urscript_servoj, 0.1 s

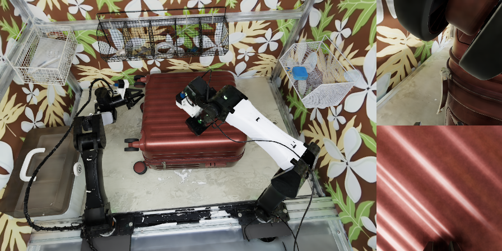R joints 41 94 102 -74 0 0, 278 -55 260, 28 28 -92, 66 -75 -2, 11. L joints 4 153 104 52 73 -5, 593 188 106, 35 -94 -1, -94 -35 4, 25. Camera -112 -14 888, 53 -3 -85, -7 -100 -2
servoj([0.7167, 1.6468, 1.7883, -1.2946, -0.0025, -0.0045]) # right
rq_move(223) # right
servoj([0.0701, 2.6618, 1.8190, 0.9024, 1.2710, -0.0898]) # left
rq_move(184) # left

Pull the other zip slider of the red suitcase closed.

servoj([0.7069, 1.6727, 1.7523, -1.3541, 0.0137, -0.0072]) # right
rq_move(225) # right
servoj([0.0667, 2.6815, 1.8406, 0.9961, 1.2801, -0.2070]) # left
rq_move(185) # left
